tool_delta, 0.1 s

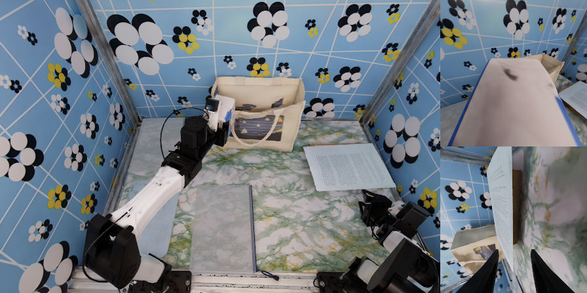R 493 813 380, -3 47 88, 1 88 -47, 49. L -20 560 550, 39 19 90, 92 2 -40, 56. Camera 893, -3 79 61, 100 4 0

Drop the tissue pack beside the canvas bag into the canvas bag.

R500500500500500500499 L553503505507501497494
